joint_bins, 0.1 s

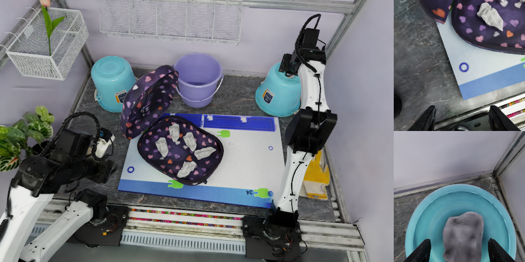R joints -6 133 137 -52 6 6, 594 -387 216, 66 -18 -73, -26 -97 1, 63. L joints -17 31 49 -78 1 2, 122 260 182, 47 -17 -86, -34 -94 0, 57. Camera -154 -32 865, 53 2 -85, 7 -100 2

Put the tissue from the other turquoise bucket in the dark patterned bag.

128 127 127 128 128 128 177 128 128 128 128 128 128 162
